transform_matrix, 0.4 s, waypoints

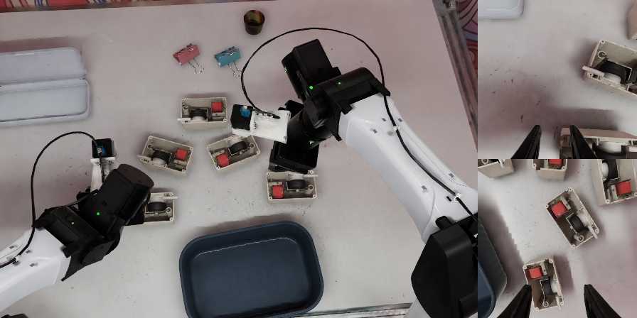R 330 -99 129, 6 33 -94, 98 -18 0, 52. L 273 186 64, 60 9 -79, 13 -99 -2, 28. Camera 10 -15 878, 38 -2 -93, 1 -100 2
right matrix: 0.168 0.984 0.058 0.330 0.928 -0.177 0.327 -0.099 0.332 -0.001 -0.943 0.129; gripper: 0.052
left matrix: 0.788 0.128 0.602 0.273 0.091 -0.992 0.092 0.186 0.608 -0.017 -0.794 0.064; gripper: 0.028

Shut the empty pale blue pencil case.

right matrix: 0.169 0.984 0.057 0.330 0.928 -0.178 0.327 -0.099 0.332 -0.002 -0.943 0.129; gripper: 0.053
left matrix: 0.869 0.068 0.490 0.437 0.055 -0.998 0.039 0.253 0.491 -0.007 -0.871 0.084; gripper: 0.020
